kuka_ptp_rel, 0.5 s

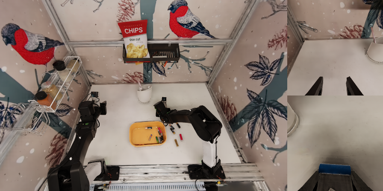R joints 38 117 63 1 31 32, 422 -91 23, 72 -8 -69, -11 -99 1, 49. L joints 9 63 37 3 12 4, 366 323 213, 92 -6 -39, -6 -100 1, 37. Camera -109 55 858, 63 0 -77, -1 -100 -1

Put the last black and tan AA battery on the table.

R: PTP_REL {A1 0.17, A2 0.16, A3 0.36, A4 -0.40, A5 0.38, A6 0.18}
R: GRIP(59.9)
